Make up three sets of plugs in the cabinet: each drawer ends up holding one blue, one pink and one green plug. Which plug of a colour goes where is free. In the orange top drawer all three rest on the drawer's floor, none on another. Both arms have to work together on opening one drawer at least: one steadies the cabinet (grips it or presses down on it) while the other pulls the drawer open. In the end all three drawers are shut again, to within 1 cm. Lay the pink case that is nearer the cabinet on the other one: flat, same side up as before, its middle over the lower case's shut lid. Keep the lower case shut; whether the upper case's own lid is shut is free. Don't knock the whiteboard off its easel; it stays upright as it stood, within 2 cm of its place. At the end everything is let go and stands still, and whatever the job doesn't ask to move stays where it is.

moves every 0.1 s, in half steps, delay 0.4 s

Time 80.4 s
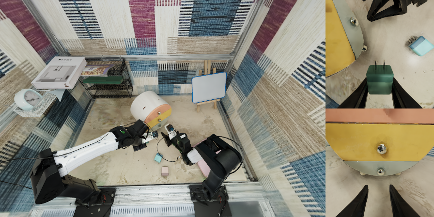C550 R501680350440526575578500562046 L469674329516593534530528409041

L497504497
L497504497
L497504497
L499502496
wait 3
R487498518501500502500
R476496537503500503500
R462504557503498501500
R454510569501498502500
R458512559
R467516547497500499500
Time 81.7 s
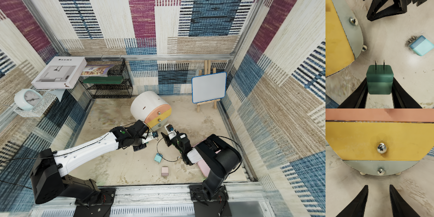C550 R501681351440527575578500562046 L469675328516593534530528409041

R479510529
R485504523
R492502514
R495500510
R497496508503500501469
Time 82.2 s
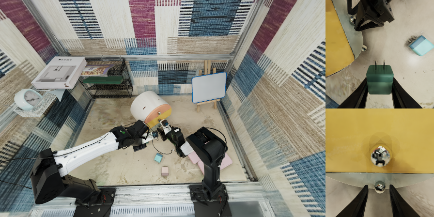C550 R493684361439527575578500563046 L469675328516593534530528409041

R498494505503500503469
R496494506503500503484
R495494504503500501493
R504504494497500497493
R515516484491500493493
